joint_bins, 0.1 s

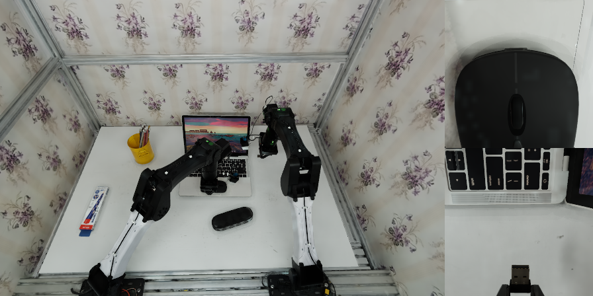R joints 4 143 140 -84 -7 -83, 486 -239 89, 6 14 -99, 100 -4 6, 13. L joints -41 147 135 -79 0 53, 371 -9 26, -1 2 -100, -100 6 2, 56. Camera -130 -41 876, 64 -2 -77, -3 -100 1

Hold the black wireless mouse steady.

128 117 112 132 119 126 0 128 123 125 129 128 128 130
